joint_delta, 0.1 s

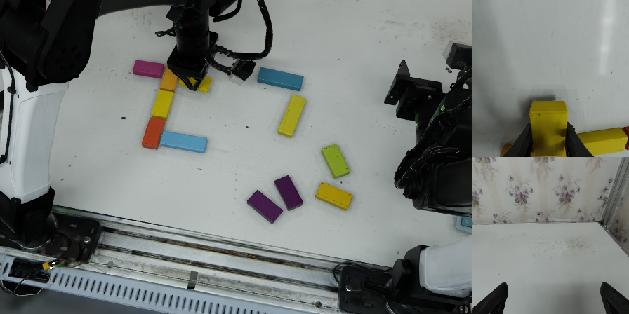R joints -2 89 13 64 2 0, 363 -306 130, 98 -3 -18, -3 -100 0, 91. L joints -30 127 95 -61 1 70, 351 110 26, -6 3 -100, -99 14 6, 29. Camera -131 -61 720, 43 8 -90, 18 -98 0

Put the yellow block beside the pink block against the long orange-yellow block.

L502491498526498425489
